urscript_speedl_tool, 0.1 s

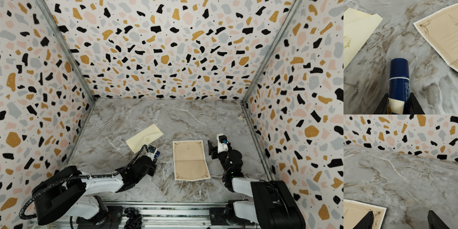R 249 753 421, -19 21 96, 98 -7 21, 67. L -88 823 341, 36 62 70, 90 -2 -45, 24. Camera 871, 1 78 63, 100 -1 0

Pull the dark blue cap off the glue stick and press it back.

speedl(in_tool([0.031, -0.114, -0.038, 0.64, 0.00, -0.10]), a=5) # right
rq_move(76) # right
speedl(in_tool([0.043, 0.022, -0.003, -0.67, 0.06, 0.33]), a=5) # left
rq_move(255) # left
